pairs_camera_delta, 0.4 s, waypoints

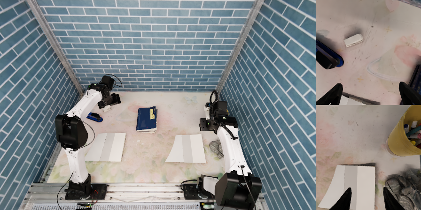R 266 113 815, -3 17 98, 100 1 3, 50. L -309 -7 949, -11 28 95, 94 -27 19, 85. Camera 887, 1 -64 -77

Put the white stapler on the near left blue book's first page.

R: position x=+6 y=+0 z=+2 rotation rx=-0.3 ry=+1.0 rz=-0.2 grip=+1 | L: position x=-60 y=+3 z=+76 rotation rx=-4.5 ry=-10.0 rz=-11.3 grip=+1
